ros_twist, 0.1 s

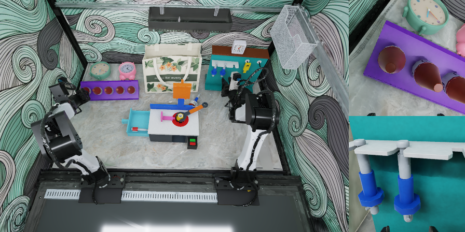R 508 -295 142, 98 21 -2, 21 -98 -2, 36. L 392 457 135, 78 7 -62, 33 -89 32, 55. Camera -194 -12 931, 51 0 -86, 1 -100 1

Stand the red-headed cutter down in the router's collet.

right_twist: {linear: {x: 0.001, y: 0.001, z: -0.005}, angular: {x: 0.00, y: 0.00, z: 0.00}}
right_gripper: {position: 0.036}
left_twist: {linear: {x: -0.109, y: -0.229, z: 0.063}, angular: {x: -1.02, y: 0.67, z: 0.59}}
left_gripper: {position: 0.046}
